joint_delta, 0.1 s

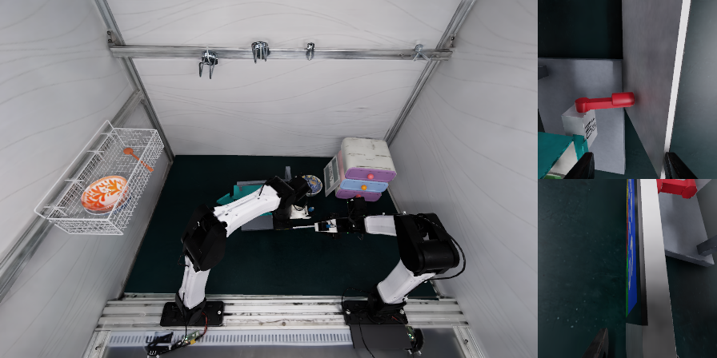R joints 5 97 38 -3 -48 -90, 307 -154 41, 25 76 -60, 89 6 46, 34. L joints -50 113 99 -66 -6 38, 288 2 127, 18 -6 -98, -98 -6 -18, 50. Camera -125 64 865, 64 -2 -76, -1 -100 1

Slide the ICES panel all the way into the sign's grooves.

R500501505496500499488 L494502486493520501499
